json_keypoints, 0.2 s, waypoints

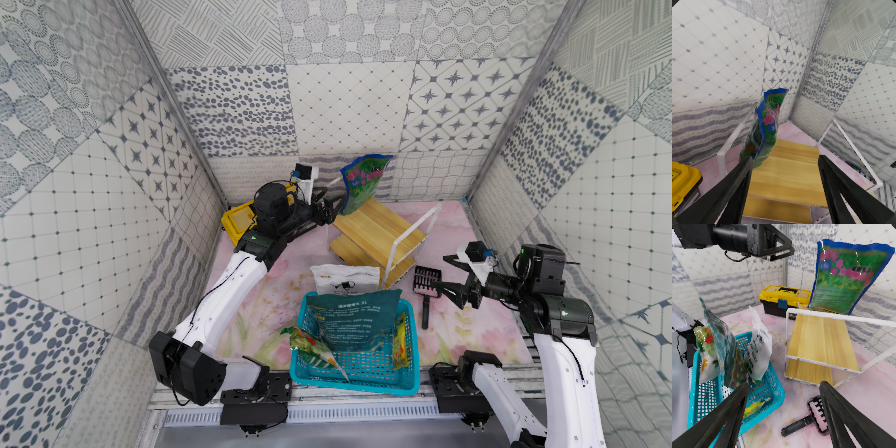R 183 -191 345, 54 75 -39, 81 -58 2, 73. L 381 68 419, 67 -74 -9, -70 -67 25, 71. Camera -107 66 894, 63 -1 -78, -3 -100 -1
{"right": {"points": [117.5, -280.1, 391.2, 144.8, -163.6, 344.1, 220.4, -217.8, 345.6]}, "left": {"points": [301.3, 156.7, 430.1, 349.6, 37.9, 430.4, 413.3, 98.2, 408.1]}}

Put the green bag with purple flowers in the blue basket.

{"right": {"points": [117.7, -280.1, 391.3, 144.6, -163.2, 344.1, 220.9, -217.9, 345.6]}, "left": {"points": [318.0, 147.4, 429.9, 374.5, 32.5, 424.8, 432.3, 97.0, 401.3]}}
